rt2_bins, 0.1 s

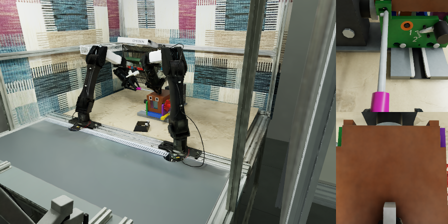R 292 -24 164, 52 -1 -85, -3 -100 0, 10. L 376 198 133, -3 -85 -52, -100 4 1, 37. Camera -864 -705 576, 82 44 -37, 47 -88 0

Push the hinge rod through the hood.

0 127 128 127 128 129 128 255 127 127 127 129 127 127 190
